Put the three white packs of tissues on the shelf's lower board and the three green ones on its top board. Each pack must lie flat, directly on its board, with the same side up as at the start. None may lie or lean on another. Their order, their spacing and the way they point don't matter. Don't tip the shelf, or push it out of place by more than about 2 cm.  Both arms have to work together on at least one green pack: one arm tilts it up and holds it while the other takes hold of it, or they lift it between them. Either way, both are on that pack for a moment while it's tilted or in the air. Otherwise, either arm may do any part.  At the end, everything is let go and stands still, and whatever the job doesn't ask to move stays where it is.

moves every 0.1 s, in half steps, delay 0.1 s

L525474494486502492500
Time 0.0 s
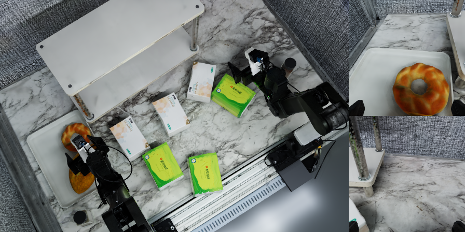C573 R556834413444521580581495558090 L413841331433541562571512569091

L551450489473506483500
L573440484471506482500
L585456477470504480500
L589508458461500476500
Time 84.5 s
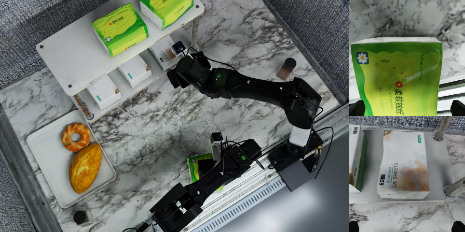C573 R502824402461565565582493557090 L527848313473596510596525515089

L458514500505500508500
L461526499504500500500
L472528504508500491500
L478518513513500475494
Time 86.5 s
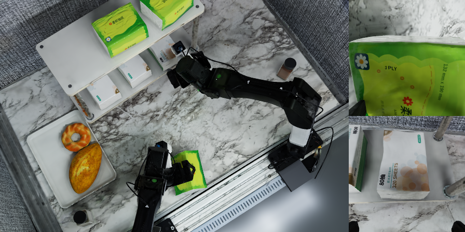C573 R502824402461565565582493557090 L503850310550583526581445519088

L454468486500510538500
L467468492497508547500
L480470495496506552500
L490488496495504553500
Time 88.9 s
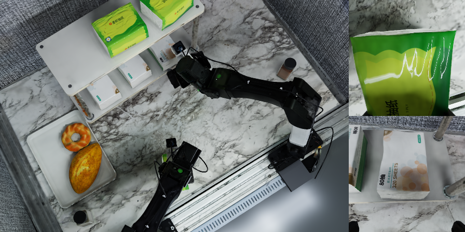C573 R502824402461565565582493557090 L497845309495598518598502517055

L504426493
L500460484492502498490
L497494475488502500490
L498504476487502499490
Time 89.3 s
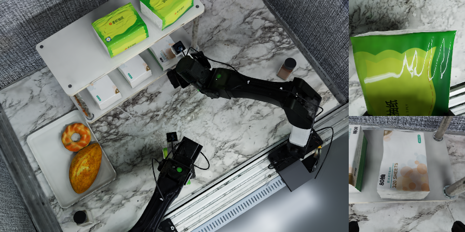C573 R502824402461565565582493557090 L497834311496598521598500518055

L502502482492502498490
L505500489493502496490
L506500490495502497490
L507500493496502495490
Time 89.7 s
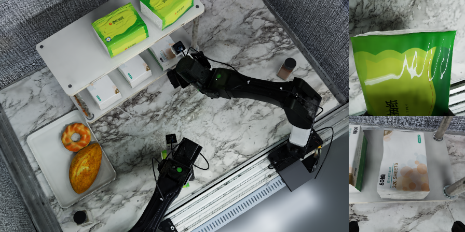C573 R502824402461565565582493557090 L496835309495598518598502517055

L507498497
L505498499
L504498500
hold
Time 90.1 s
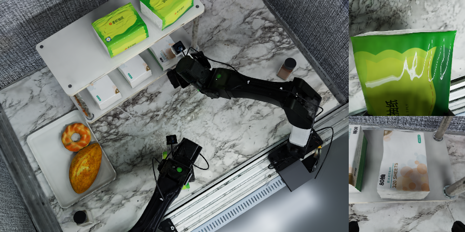C573 R502824402461565565582493557090 L497835308497599517599501517055

hold
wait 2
L495484504511502513490
L491472506519506526490
L481454512526508537490
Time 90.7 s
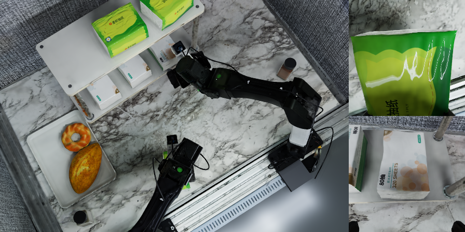C573 R502824402461565565582493557090 L498834308496598518599502515055

L468444518529504544490
L453436523532500548490
L445432525531500552490
L438426528530502554490
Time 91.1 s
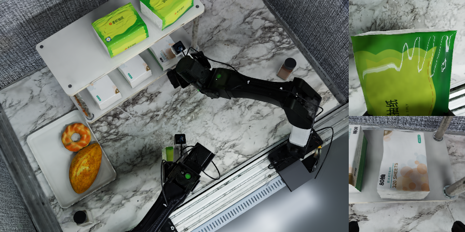C573 R502824402461565565582493557090 L497826310481593531598517509055

L435418530531502557490
L430412534529504560490
L426408537526506561490
L421404541524508564490
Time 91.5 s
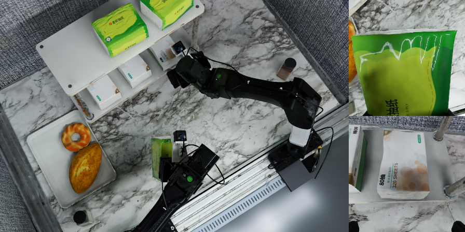C573 R502824402461565565582493557090 L491813314464582545593535511055

L419400544521510565490
L414394548520510566490
L412388552519510568490
L411380558519512568490
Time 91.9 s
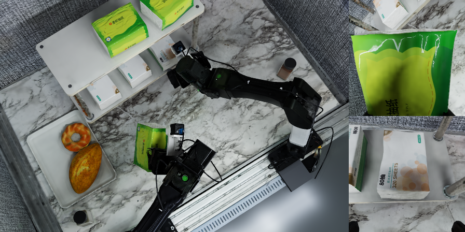C573 R502824402461565565582493557090 L481800320448567554582556509055

L411374561520514566490
L409368564520516564490
L413366569520516564490
L415370574515518563490
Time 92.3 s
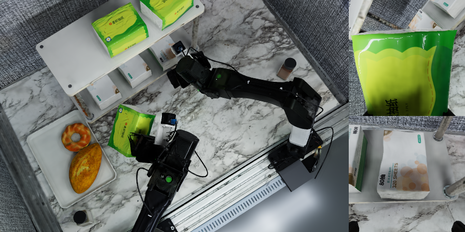C573 R502824402461565565582493557090 L468784328438548562565576507055

L419380579511520563490
L423390584508524559490
L431396587508530556490
L442408587508536552490
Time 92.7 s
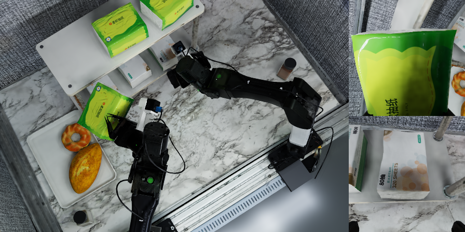C573 R502824402461565565582493557090 L453768336432529567542591504055

L451422587507540549490
L474446573506534536490
L481460570504538535490
L482468568504542535490
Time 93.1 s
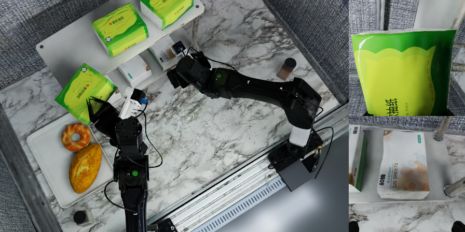C573 R502824402461565565582493557090 L443761345436518575523597497055

L481484566504546535490
L485504563504548535490
L493518566506540525490
L494516567510530518490
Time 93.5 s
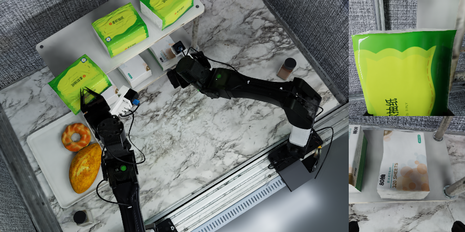C573 R502824402461565565582493557090 L438763352447515584508599488055

L494504560514520511490
L494500544518514509490
L494496529520508505490
L494496522518506504490
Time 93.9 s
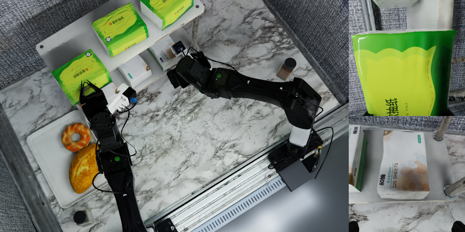C573 R502824402461565565582493557090 L436769359455515588503599485055

L495498520517504503490
L494504517514502504490
L496508514512502503490
L495512511511502502490
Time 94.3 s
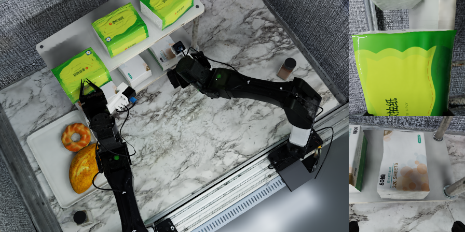C573 R502824402461565565582493557090 L436770360456511589502599488055

L496512510509502501490
L499512506509502501537
L502510501507502500537
L502516501503502499523
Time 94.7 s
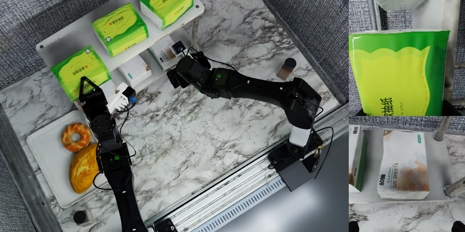C573 R502824402461565565582493557090 L436770361456508589501600491078

L502510501
L502504501
hold
hold
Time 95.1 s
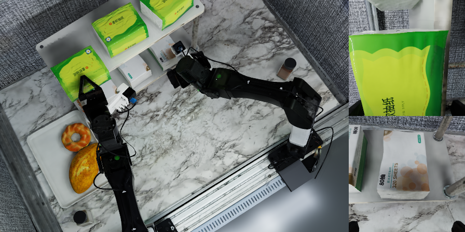C573 R502824402461565565582493557090 L436772361456509589501600490089

hold
hold
L500494500
L500494500
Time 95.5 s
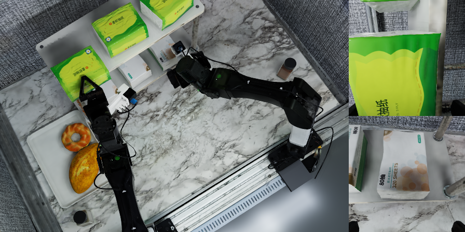C573 R502824402461565565582493557090 L436772361457508590501600491089

hold
hold
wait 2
L503502495500484500500
L508500491499470502500
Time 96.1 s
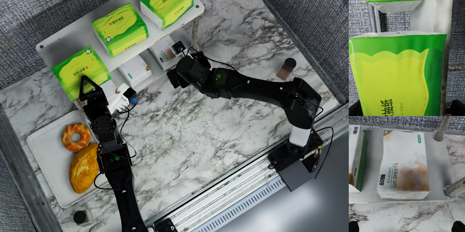C573 R502824402461565565582493557090 L436772361456507590501600493089

L511500481498456503500
L512498472500450504500
L506496456499442506500
L503496445499438506500
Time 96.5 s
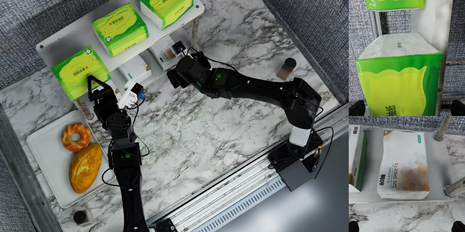C573 R502824402461565565582493557090 L441771360444506583500600493089

L500472451498452503500
L495450455499466502500
L490424470499478502500
L496408484502484501500
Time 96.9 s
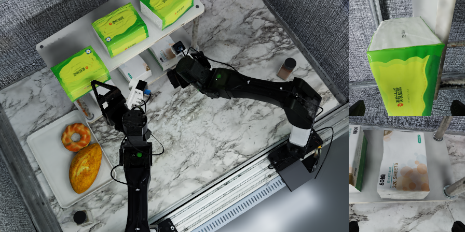C573 R502824402461565565582493557090 L443768356430505571499600492089

L483436516497490501500
L470478549493494500500
L470520557486496501500
L463542564484498500500
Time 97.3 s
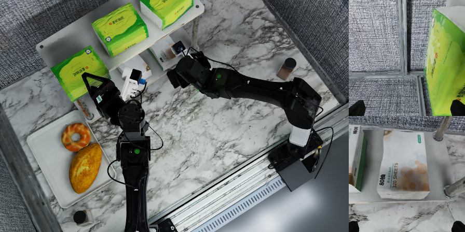C573 R502824402461565565582493557090 L440754357426500567499600499089

L466534564488502500500
L461514568495502501500
L462508570
L493492531
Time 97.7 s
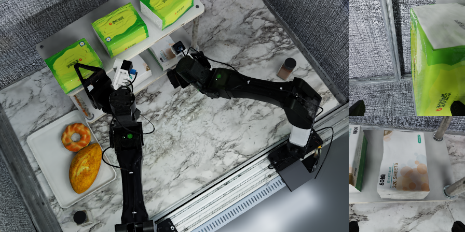C573 R502824402461565565582493557090 L433760366425505566500600493089

L523478489
L542466458
L542464451
L546454439
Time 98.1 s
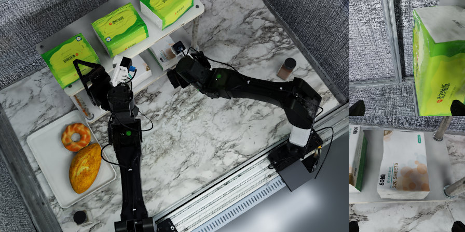C573 R502824402461565565582493557090 L434757365426504568500600494089

L548454433493496500500
L536476452488496500500
L519486469490496501500
L502498485493494500500
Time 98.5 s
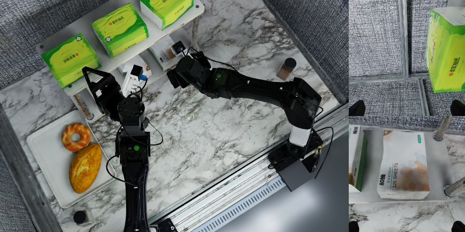C573 R502824402461565565582493557090 L442749357428503569499600496089

L500506496491494499500
L499504497493496500500
L499500497495496501500
hold
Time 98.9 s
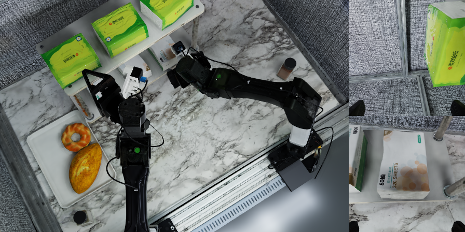C573 R502824402461565565582493557090 L442749356427504568500600493089

hold
L502502504
L503504507
L501506505
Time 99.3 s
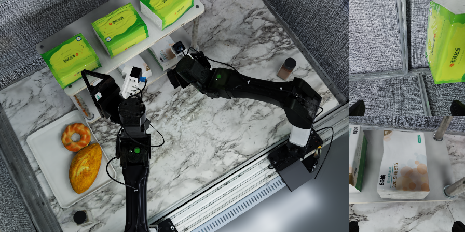C573 R502824402461565565582493557090 L441749355426504567500600493089

L501504505
hold
hold
hold
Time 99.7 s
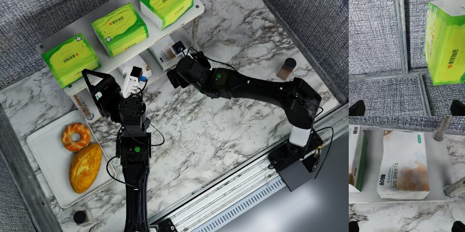C573 R502824402461565565582493557090 L441749356426505567499600492089

hold
hold
hold
hold
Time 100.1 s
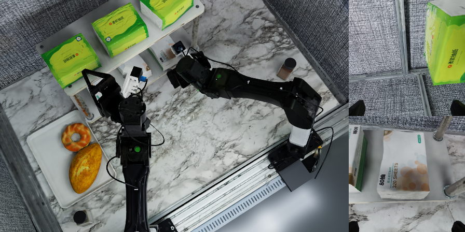C573 R502824402461565565582493557090 L441749356426505567499600492089

hold
hold
hold
hold
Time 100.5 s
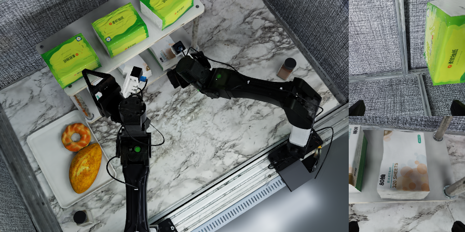C573 R502824402461565565582493557090 L441749356426505567499600491089

hold
hold
hold
hold
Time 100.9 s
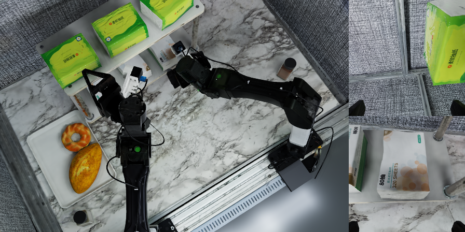C573 R502824402461565565582493557090 L441749356426505567499600491089

done
